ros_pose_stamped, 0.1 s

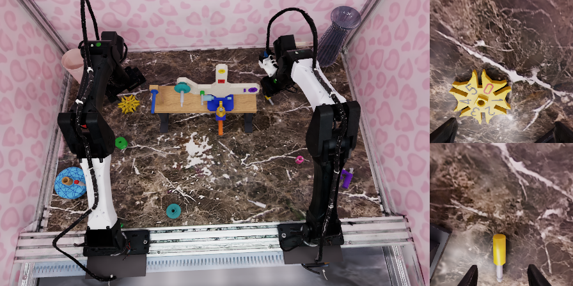R 510 -231 52, 22 10 -97, 41 -91 0, 49. L 516 286 61, 9 -2 -100, 56 -82 7, 92. Camera 5 -2 879, 34 -1 -94, -4 -100 0
right_pose: {position: {x: 0.5100, y: -0.2310, z: 0.0522}, orientation: {x: -0.970, y: -0.209, z: -0.117, w: 0.027}}
right_gripper: {position: 0.0494}
left_pose: {position: {x: 0.5157, y: 0.2860, z: 0.0606}, orientation: {x: 0.954, y: 0.296, z: 0.039, w: 0.024}}
left_gripper: {position: 0.0918}

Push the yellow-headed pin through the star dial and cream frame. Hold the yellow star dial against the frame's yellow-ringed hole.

right_pose: {position: {x: 0.5099, y: -0.2310, z: 0.0523}, orientation: {x: -0.970, y: -0.210, z: -0.117, w: 0.026}}
right_gripper: {position: 0.0490}
left_pose: {position: {x: 0.5009, y: 0.3014, z: 0.0552}, orientation: {x: 0.949, y: 0.314, z: 0.007, w: 0.003}}
left_gripper: {position: 0.0922}
